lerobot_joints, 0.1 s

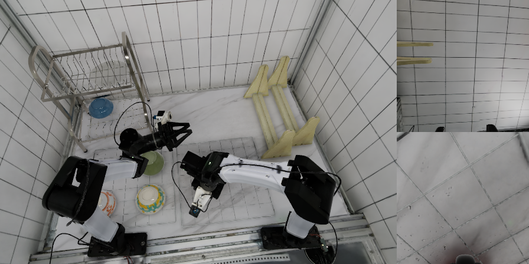R joints 60 100 67 -50 -3 -91, 163 -10 61, 3 13 -99, 47 87 13, 14. L joints -20 96 36 74 54 -105, 319 41 248, 25 -96 15, 2 16 99, 30. Camera -100 0 864, 55 0 -83, -4 -100 -3
{"right_j1.pos": 60.0, "right_j2.pos": 99.6, "right_j3.pos": 66.8, "right_j4.pos": -49.7, "right_j5.pos": -3.2, "right_j6.pos": -91.5, "right_grip.pos": 15, "left_j1.pos": -20.2, "left_j2.pos": 96.0, "left_j3.pos": 36.5, "left_j4.pos": 73.9, "left_j5.pos": 54.1, "left_j6.pos": -104.7, "left_grip.pos": 33}

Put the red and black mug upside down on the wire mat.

{"right_j1.pos": 60.4, "right_j2.pos": 100.5, "right_j3.pos": 64.8, "right_j4.pos": -53.4, "right_j5.pos": -0.4, "right_j6.pos": -89.9, "right_grip.pos": 0, "left_j1.pos": -20.2, "left_j2.pos": 96.0, "left_j3.pos": 36.5, "left_j4.pos": 73.9, "left_j5.pos": 54.1, "left_j6.pos": -104.7, "left_grip.pos": 32}
